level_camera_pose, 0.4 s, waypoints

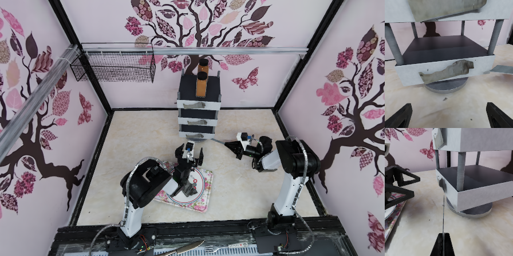R 201 770 510, -92 8 37, 38 3 93, 2. L 14 771 487, 25 12 96, 97 2 -26, 93. Camera 870, 2 78 63, 100 -2 0
R550693378408508537538503593002 L504693372525512596597502474093

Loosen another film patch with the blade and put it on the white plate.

R547693379408508539539503592000 L505694372523512597597501477093
